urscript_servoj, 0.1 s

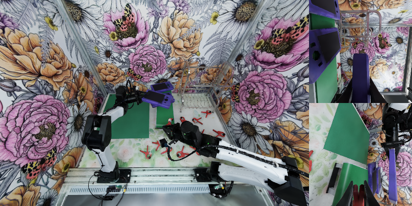R joints 58 63 45 -9 7 -70, 213 -9 234, 58 68 -45, 50 15 86, 18. L joints -6 108 70 40 66 -91, 454 101 276, 31 -95 0, -1 0 100, 22. Camera -65 58 796, 65 -1 -76, -1 -100 0
servoj([1.0075, 1.0958, 0.7830, -0.1579, 0.1275, -1.2223]) # right
rq_move(205) # right
servoj([-0.1070, 1.8894, 1.2167, 0.7024, 1.1547, -1.5946]) # left
rq_move(195) # left

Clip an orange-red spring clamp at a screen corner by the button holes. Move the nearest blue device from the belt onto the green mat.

servoj([1.0242, 1.1823, 0.7602, 0.1953, 0.0446, -1.3694]) # right
rq_move(255) # right
servoj([-0.1075, 1.8876, 1.2178, 0.7011, 1.1579, -1.5933]) # left
rq_move(255) # left
